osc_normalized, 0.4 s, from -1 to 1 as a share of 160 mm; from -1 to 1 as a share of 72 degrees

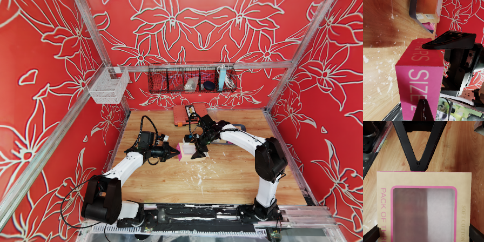R 290 19 145, -14 70 -70, 98 19 -1, 90. L 270 93 166, 13 -91 -40, 11 -39 92, 0. Camera -135 55 868, 67 1 -74, -3 -100 -4

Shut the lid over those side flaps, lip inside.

[-0.003, 0.001, -0.002, -0.002, 0.001, 0.000, -0.85, 0.000, 0.000, 0.000, 0.000, 0.000, 0.000, 1.00]
